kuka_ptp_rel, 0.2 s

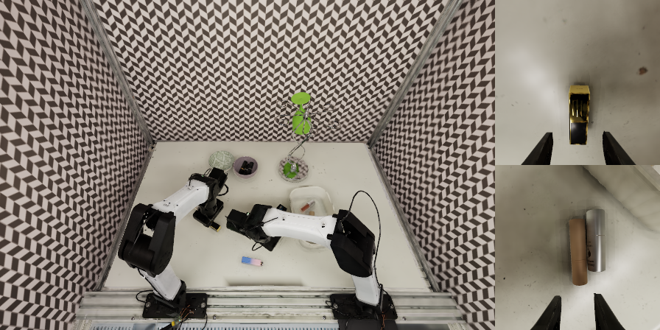R joints 64 117 89 -68 22 104, 212 -3 57, 29 -24 -93, -63 -78 1, 34. L joints -21 96 65 -58 -6 -80, 279 218 58, 4 9 -100, 86 -51 -1, 45. Camera -115 70 877, 63 0 -78, 0 -100 0

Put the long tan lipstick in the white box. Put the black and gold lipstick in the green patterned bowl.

R: PTP_REL {A1 -0.62, A2 0.90, A3 -3.54, A4 4.19, A5 0.12, A6 -0.81}
R: GRIP(33.7)
L: PTP_REL {A1 0.14, A2 1.19, A3 -3.29, A4 4.94, A5 -0.11, A6 0.85}
L: GRIP(45.9)
